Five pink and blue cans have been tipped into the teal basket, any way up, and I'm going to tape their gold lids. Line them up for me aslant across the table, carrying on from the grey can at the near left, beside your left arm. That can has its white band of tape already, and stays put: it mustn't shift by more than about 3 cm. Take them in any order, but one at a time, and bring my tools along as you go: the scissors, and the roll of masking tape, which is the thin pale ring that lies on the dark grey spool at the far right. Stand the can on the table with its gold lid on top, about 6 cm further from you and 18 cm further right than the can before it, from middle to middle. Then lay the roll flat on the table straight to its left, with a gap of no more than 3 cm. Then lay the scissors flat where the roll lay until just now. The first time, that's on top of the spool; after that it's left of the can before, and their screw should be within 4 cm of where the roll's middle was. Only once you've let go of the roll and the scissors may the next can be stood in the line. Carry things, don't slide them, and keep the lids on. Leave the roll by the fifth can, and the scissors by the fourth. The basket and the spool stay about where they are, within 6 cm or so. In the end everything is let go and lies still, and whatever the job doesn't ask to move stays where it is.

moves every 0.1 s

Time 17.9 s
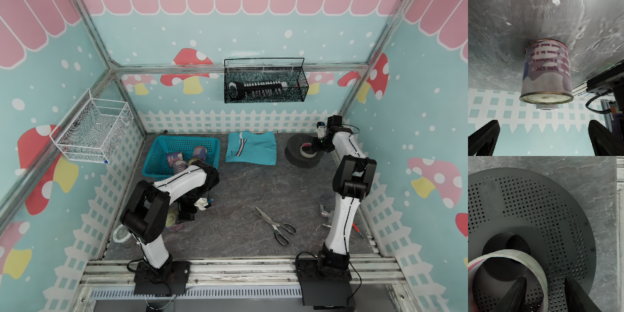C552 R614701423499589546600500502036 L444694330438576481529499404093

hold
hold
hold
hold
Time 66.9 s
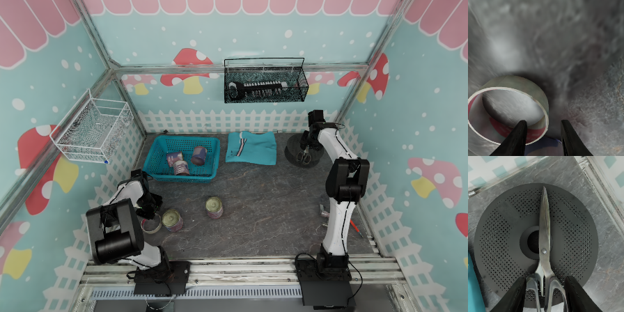C552 R602690418523587544588501453037 L417715336501600500532500595037

L500513501
L500512501
L500512501
L500510501
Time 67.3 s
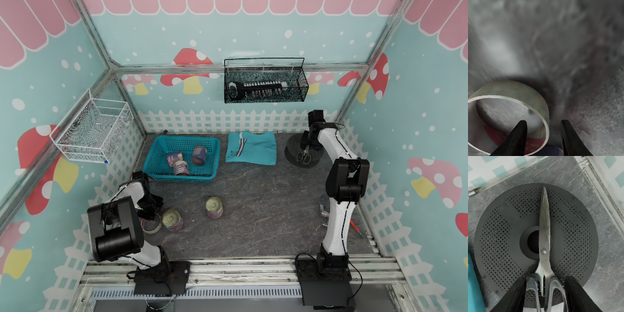C552 R602690418523587544588501453037 L417718336501600500532500595037

L500508501
L500505501
L500504501
L500504500
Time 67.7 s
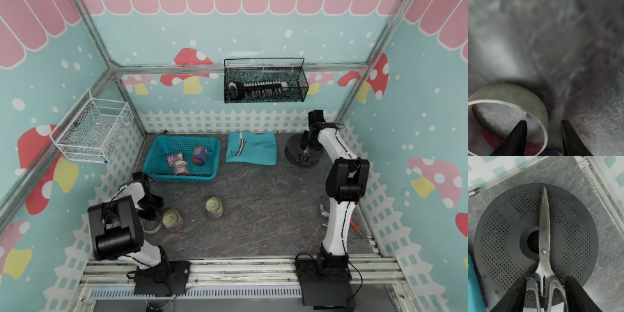C552 R602690418523587544588501453037 L417718336500600500532500595037

L500504500
L500503499
L500502499
hold
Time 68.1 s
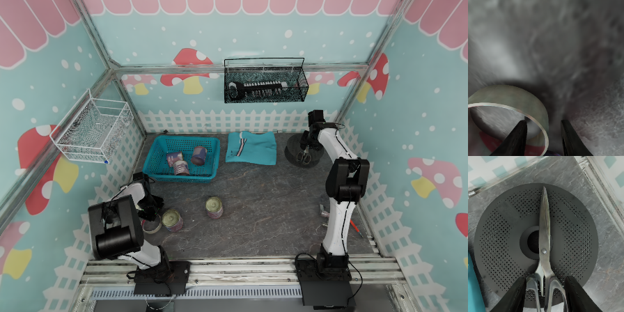C552 R602690418523587544588501453037 L417719336500600500532500595037

hold
hold
hold
L500500500499500500464
